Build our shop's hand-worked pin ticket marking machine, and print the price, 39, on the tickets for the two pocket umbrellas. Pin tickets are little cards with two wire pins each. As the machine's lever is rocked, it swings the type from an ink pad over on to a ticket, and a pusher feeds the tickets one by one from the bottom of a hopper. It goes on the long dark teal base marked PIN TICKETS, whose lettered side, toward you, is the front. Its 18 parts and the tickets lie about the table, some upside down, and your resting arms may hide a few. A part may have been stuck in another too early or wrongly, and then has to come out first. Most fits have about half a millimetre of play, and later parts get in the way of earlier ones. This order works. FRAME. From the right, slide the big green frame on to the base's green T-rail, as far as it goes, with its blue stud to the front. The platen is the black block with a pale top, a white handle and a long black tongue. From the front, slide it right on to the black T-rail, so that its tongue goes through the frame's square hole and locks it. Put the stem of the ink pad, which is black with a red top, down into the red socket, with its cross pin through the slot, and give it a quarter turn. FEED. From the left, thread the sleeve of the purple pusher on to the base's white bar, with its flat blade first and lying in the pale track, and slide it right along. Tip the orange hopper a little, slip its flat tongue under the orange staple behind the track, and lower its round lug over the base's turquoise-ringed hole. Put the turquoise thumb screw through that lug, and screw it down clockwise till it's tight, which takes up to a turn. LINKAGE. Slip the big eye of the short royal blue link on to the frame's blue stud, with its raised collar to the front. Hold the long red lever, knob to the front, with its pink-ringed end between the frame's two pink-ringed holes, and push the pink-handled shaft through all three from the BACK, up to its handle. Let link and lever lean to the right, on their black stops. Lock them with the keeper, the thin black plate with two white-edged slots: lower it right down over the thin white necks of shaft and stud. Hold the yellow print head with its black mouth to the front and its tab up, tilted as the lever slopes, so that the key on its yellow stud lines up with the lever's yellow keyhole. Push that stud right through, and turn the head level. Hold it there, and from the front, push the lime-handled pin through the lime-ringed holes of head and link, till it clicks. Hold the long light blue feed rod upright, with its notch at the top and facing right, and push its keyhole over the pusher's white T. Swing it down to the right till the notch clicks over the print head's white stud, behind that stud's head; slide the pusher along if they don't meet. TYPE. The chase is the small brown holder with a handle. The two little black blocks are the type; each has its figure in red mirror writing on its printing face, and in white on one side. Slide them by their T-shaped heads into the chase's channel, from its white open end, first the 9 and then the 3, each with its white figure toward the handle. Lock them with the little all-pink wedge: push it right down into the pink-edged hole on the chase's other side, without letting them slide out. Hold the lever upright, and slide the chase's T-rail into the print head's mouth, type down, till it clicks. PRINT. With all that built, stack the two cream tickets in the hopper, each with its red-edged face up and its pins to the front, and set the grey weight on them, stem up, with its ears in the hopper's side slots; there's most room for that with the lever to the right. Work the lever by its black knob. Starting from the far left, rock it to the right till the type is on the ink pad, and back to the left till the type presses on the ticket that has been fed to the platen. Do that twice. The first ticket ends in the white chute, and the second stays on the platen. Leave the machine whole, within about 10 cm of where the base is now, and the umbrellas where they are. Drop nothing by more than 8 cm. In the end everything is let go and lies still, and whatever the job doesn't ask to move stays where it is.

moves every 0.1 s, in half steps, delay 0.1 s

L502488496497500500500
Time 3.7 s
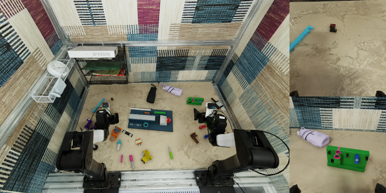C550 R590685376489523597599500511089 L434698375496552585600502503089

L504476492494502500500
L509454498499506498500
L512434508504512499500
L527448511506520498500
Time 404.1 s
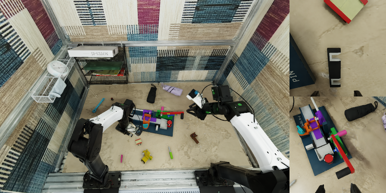C550 R556653352445571544561498579032 L466703344500600500451500413039

R492478481498496507500
R494486487500498506500
R496496493
hold
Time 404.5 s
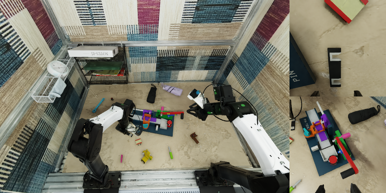C550 R555649350442569543559500580032 L466703345500600500451500413039

R500504500
R501504502
R500504503
R500504503
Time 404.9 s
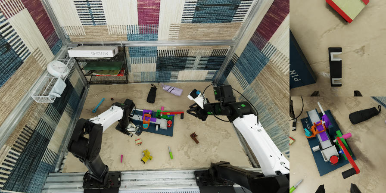C550 R555649349441569543560501580032 L466702345500600500451500413039

R500504503
R503504503
R501504502
R501504502
R500504503
R501504502 L504514505502498499500
R501504502 L506526510506498498500
R501504502 L506538510
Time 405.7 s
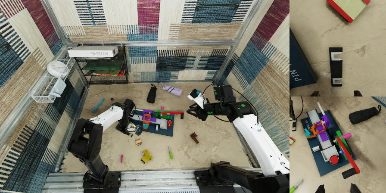C550 R555649350441569543560501580032 L466702346501600502451502413039

R501504502 L503550503
R501504502 L499546496
L496546493
L495544491494498502500
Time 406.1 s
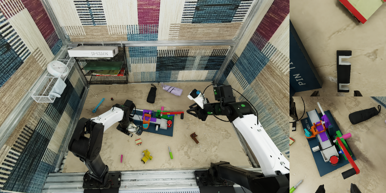C550 R555650350441569543560501580032 L467706347502600505451506413039

L495544488494498502500
L494544487491498502500
L494536487493498504500
L494534487493498504500
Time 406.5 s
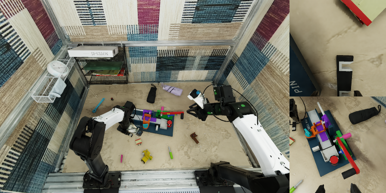C550 R555650350442569543560501580032 L467709347502600505451505413039

L496536483491500502500
L492538481491498502500
L492534481491498502500
L494528484491500502500
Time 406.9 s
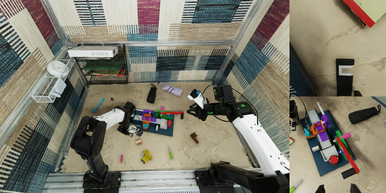C550 R555650350442569543560501580032 L467711347502600504451505413039

L497524484491500502500
L497524484493500504500
L497524484493500504495
L496522485494498502495
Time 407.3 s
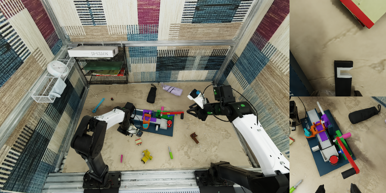C550 R555650350442569543560501580032 L467712347502600504451504413038

L494520487494498502494
L495512491496498501494
L500504497497498500494
L500502500500500500494
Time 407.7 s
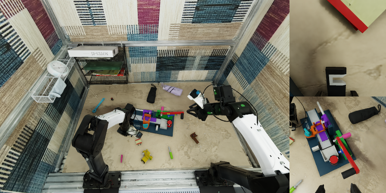C550 R555650350442569543560501580032 L466714345501600501451501413029

L501502502500500500494
L501502502500500500494
hold
hold
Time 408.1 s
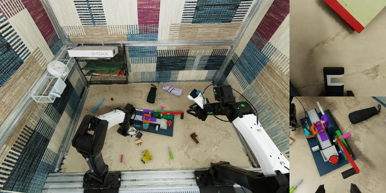C550 R555650350442569543560501580032 L466714345500600500452501413022

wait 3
L501502502500500500495
L501502502500500500495
hold
hold
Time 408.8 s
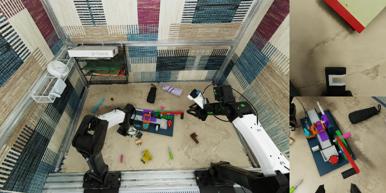C550 R555650350442569543560501580032 L466714345500600500452500412019

hold
hold
L501502502500500500495
L501502502500500500507
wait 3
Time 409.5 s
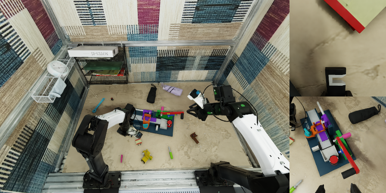C550 R555650350442569543560501580032 L466714345500600500452500412019

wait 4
L499482496498500501500
L497464490496498501500
L490448488497492500500
L483436486498486501500
L472428479500478500500
L465424480503472497500
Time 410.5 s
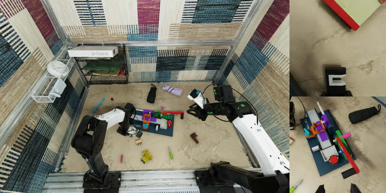C550 R555650350442569543560501580032 L465710344500600499455499411019

L451434473503464497500
L446448464503458497500
L447472453502458499500
L449490446497460500500
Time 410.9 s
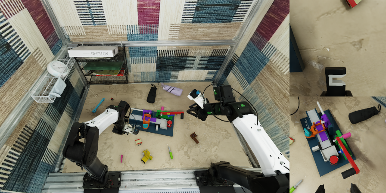C550 R555650350442569543560501580032 L458703342501600503473503404019

L458502454497466500500
L466506466500472497500
L479502478503482497500
L487500488506488498500
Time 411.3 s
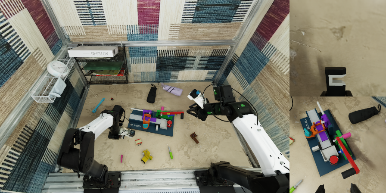C550 R555650350442569543560501580032 L452707335500600499488499401019

L495500494506492498500
L495502494505492496500
L492502494505494496500
L493500495503494497500
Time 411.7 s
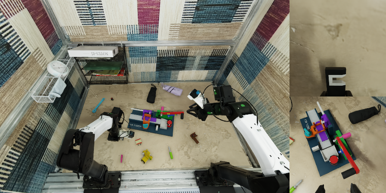C550 R555650350442569543560501580032 L451709334500600500491500400019

L496500493
L499502493
L498504491
L498500491
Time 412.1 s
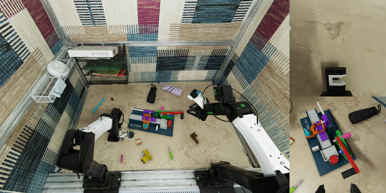C550 R555650350442569543560501580032 L450711334500600500492500400019

L498496494
L498494494
L499492493
L498492491
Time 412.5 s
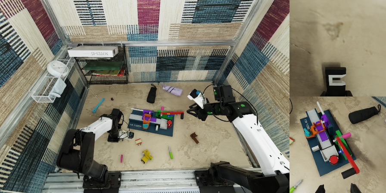C550 R555650350442569543560501580032 L451711334500600501492501400019

L498492491
L499492493
L499492493
L499492496
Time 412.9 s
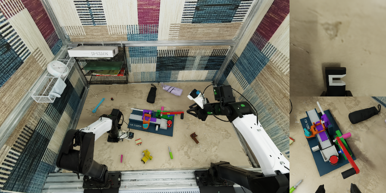C550 R555650350442569543560501580032 L450711334500600501493501400019

L499496496
L499498496
hold
hold
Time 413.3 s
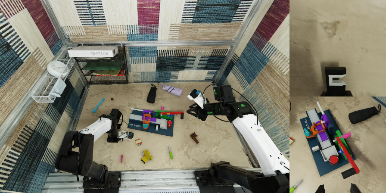C550 R555650350442569543560501580032 L450710333501600501493501400019

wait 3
L500506503
L500512506
L500514506
L500518506501502502500
L500524503498502501500
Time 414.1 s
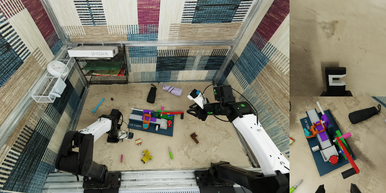C550 R555650350442569543560501580032 L450711333501600501493501400019

L498524501
L500518503
L500512506
L500510506
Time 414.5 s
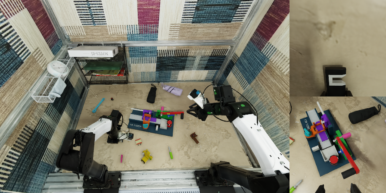C550 R555650350442569543560501580032 L450713333501600500493500400019

L500510506
L498510504
L500508503
L498504501
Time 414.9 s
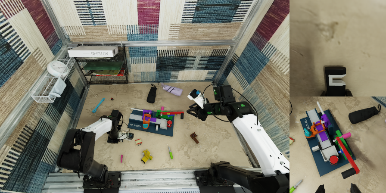C550 R555650350442569543560501580032 L450714333501600500493500400019

hold
hold
L499500498
L500498497
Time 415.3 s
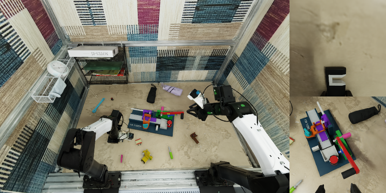C550 R555650350442569543560501580032 L450714333501600500493500400019

L502498499500498500518
L502498499500498500518
L502498499500498500511
hold
